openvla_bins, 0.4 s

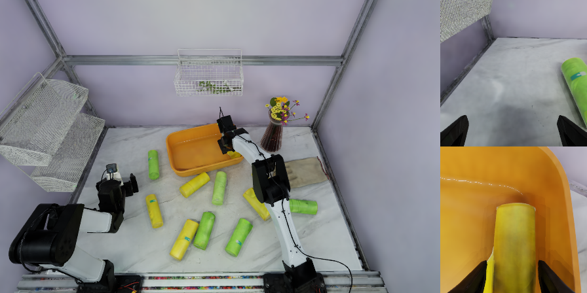R 52 -11 1089, 5 7 100, 93 -37 -2, 55. L -410 130 922, -29 -46 84, 96 -15 25, 94. Camera 883, 0 -63 -77

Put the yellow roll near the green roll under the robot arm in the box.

139 136 54 139 113 124 209 128 128 128 128 128 128 255
